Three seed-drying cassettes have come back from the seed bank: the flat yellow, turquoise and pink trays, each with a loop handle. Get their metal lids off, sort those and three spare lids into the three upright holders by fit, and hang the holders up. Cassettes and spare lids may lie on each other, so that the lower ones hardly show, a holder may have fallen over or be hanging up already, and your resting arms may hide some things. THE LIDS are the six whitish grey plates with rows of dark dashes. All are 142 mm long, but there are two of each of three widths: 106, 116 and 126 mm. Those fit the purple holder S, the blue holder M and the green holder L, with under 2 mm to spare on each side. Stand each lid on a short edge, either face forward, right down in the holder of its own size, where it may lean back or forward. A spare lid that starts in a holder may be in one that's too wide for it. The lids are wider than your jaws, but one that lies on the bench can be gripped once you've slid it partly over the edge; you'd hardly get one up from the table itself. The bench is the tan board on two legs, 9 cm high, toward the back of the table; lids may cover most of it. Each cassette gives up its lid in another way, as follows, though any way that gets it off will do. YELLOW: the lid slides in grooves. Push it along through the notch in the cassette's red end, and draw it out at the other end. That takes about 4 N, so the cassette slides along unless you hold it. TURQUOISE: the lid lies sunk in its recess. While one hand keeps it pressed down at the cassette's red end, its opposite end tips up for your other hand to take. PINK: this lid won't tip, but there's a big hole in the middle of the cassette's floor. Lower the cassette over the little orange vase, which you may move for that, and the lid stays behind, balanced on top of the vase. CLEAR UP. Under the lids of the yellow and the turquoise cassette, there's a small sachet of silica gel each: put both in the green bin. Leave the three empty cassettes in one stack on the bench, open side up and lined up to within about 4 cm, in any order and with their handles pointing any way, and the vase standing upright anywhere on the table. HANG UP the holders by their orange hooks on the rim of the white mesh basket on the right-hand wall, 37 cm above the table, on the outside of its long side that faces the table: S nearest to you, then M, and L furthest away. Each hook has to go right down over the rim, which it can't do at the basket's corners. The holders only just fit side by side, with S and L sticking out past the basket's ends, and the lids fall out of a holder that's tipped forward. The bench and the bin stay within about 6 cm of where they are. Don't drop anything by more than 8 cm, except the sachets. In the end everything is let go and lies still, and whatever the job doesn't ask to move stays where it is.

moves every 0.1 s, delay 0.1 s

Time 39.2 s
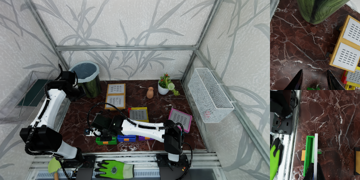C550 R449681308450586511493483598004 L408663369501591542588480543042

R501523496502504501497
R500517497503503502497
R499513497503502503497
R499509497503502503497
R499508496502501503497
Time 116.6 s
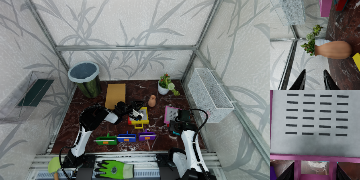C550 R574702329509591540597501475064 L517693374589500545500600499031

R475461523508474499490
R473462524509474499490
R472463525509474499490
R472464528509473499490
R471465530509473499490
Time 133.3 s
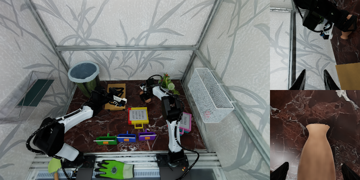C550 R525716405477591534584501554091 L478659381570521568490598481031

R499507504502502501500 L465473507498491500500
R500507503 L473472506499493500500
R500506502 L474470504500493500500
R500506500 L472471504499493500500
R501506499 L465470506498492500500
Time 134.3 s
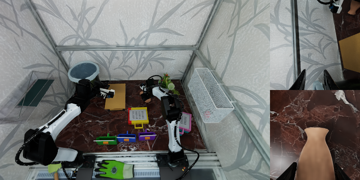C550 R524717407476590537585501553063 L453646387553524581493597476031

R502505496499500499488 L475472499500494499500
R502505496498500499488 L474473499499494499500
R502505496 L480476499499495499500
R502505495 L489480497
R502505495 L500487494
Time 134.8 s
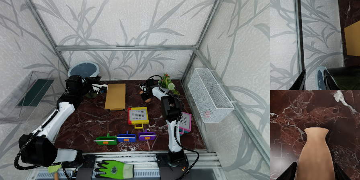C550 R524716407476590538585500553063 L441639389544524586495597475031

R502504496 L502490495
R502499495 L503489496
R502494495 L503488496
R502481494 L503488497
R502469494498501499490 L502491497
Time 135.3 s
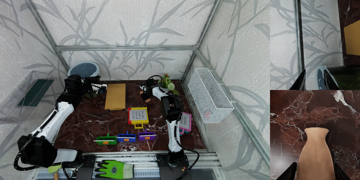C550 R524716407476590538585500553063 L441638388544525586495597474031

R496458487498503499490 L501496498
R489446483500504499490
R480441479502503499490
R474438478505502500490
R475442479507502501490
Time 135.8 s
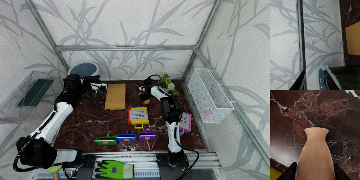C550 R520711399479593531585502552063 L441636388544524587496597475031

R477449477506503501490
R479455475505504501490
R479457476506504501490
R477456474506503502490
R476455475507503502490
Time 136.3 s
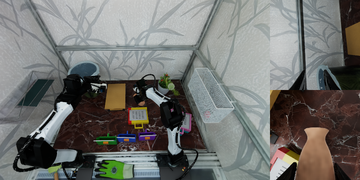C550 R508702387479592532585502552063 L441636387544524586496597475031

R476455476507503502490
R477457475507504502490
R477460474507504502490
R478462474507504503490
R477464474507504503490
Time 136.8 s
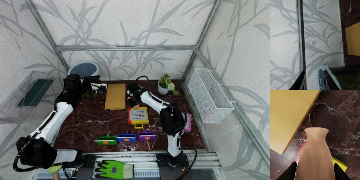C550 R496695375478592533585501553063 L441636387544524586496597475031

R477465474507504503490
R477466474507504503490
R476469475506504504490
R475472475506504504490
R474474476506504504490
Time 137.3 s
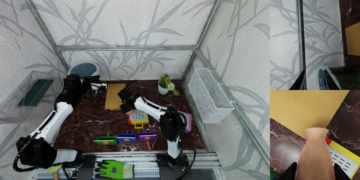C550 R484692361477591534584501554063 L441636387544524586496597475031

R473477477506504504490
R471480479505503504490
R470483482505504504490
R480483493505504503490
R476488496504504503490
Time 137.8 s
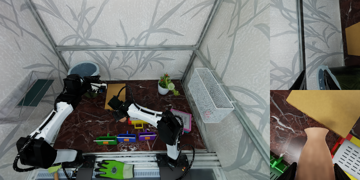C550 R472693348476591534583501555063 L441636387544524586496597475031

R472492497504503503490
R464495494504503503490
R471491495504502503490
R469492498504502503490
R468493503504502504490
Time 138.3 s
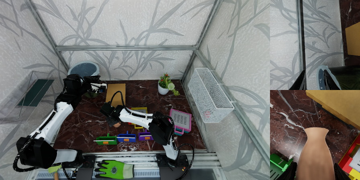C550 R462698341478592532583501556063 L441636387544524586496597475031

R461497503503502504490
R471494503503502503490
R471497505503502503490
R474497510504503503490
R471498513504503503490
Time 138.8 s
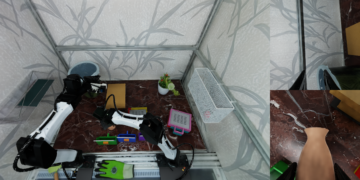C550 R451705339478593530583501556063 L441636387544524586496597475031

R474499511504502503490
R481492509504502503490
R485489510504502503490
R485487512505502503490
R485488513505502503490
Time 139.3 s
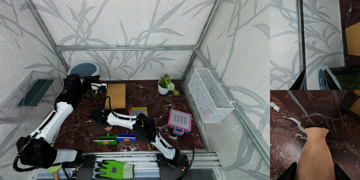C550 R445711340479593530584501555063 L441636388544524586496597475031

R488490512504502503490
R490490511504502502490
R489488511504502503490
R488487512505502503490
R489486512505502503490
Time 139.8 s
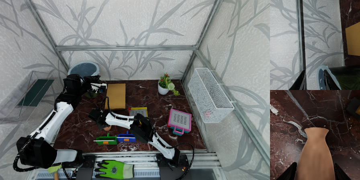C550 R442715341479593530584501554063 L441636388544524586496597475031

R490485511505502503490
R492483510504502503490
R493481509504501503490
R494481509504501503490
R494482509504501503490
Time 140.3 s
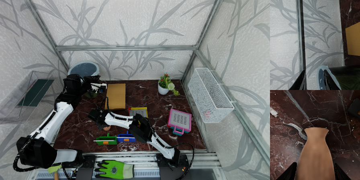C550 R441716342480593530584501554063 L441636388544524586496597475031

R494482509504501503490
R495484508504501503490
R497489506503501502490
R500494504
R500494503
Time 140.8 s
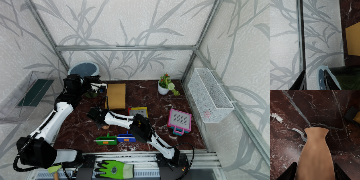C550 R440712343478592533585501553063 L441636388544524586496597475031

R500495502
R500495502
R499495501
R499496500
R499496500
R500496500
R499496500
R499496500
R499496500
R500496500
R499497500
R500497500
R500497500
R499499501
R499503501
R499510501
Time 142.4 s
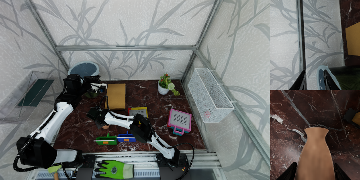C550 R440712344478591534585501553063 L441636388544524586496597475031

R498515500
R499519499
R501522499
R502520499
R502518499
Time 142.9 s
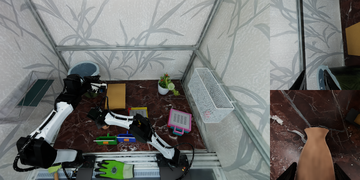C550 R439713344476591534585502553063 L441636388544524586496597475031

R502516499500500498530
R503515499500500498530
R503514499499500498520
R504515499
R505515498
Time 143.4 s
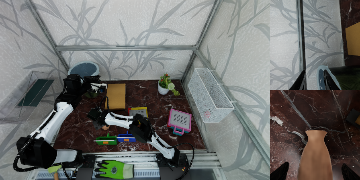C550 R439714344475590535585502553091 L441636388544524586496597475031

R504515497
R505507496
R505497495499501498500
R507483491
R510469486
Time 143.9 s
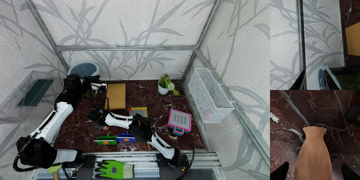C550 R440716344477591534585501553091 L441636388544524586496597475031

R510461484
R509456483501499501500
R507468487
R506483491
R506496494
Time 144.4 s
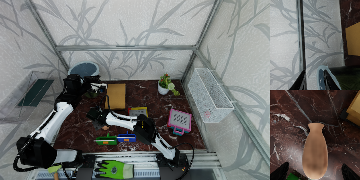C550 R442704340475590535585503553091 L441636388544524586496597475031

R506501494499500497500
R505501494499500497500
R505500495
R504499496
R502499497
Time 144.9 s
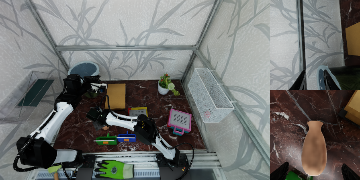C550 R443704339477591535585501553091 L441636388544524586496597475031

R501498498
R500497499
R499498500
R499497501
R499497501
R499497501
R499497501
R499497501
R499497501
R499498501
R499498501
R499498501
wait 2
R503491497 L497503500497496498500
R507483494500501502500 L494506501494491496500
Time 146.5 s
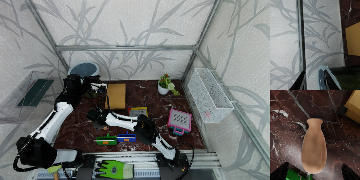C550 R443704338478591534585501553091 L441636388544524586496597475031

R514471490 L492511499490488493500
R519466487500500503500 L491514497487486492500
R521466484 L489517495486485491500
R523470483499499501500 L490517493486484491500
R523474483499499501500 L490516492486484491500
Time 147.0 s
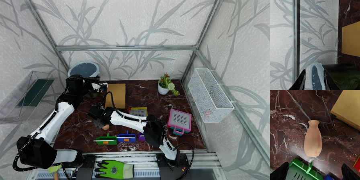C550 R448688336472589536585505553091 L440640388536530588506594466031

R525477482499499500500 L490515490486484492500
R517488487 L490510491490487493500
R516486488499499500500 L490508491490487493500
R518485488498499500500 L490508490490487493500
R523480487498498500500 L491509489489486492500
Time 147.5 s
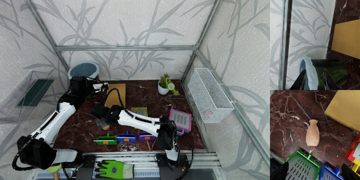C550 R455675331467587538584509554091 L439646386526540588518587455031

R516485490 L492504491492489494500
R516484493498499501500 L491506490490486493500
R517485496498499500500 L490511488488483491500
R513494498 L490517486485480489500
R508498498 L489523485483479489500
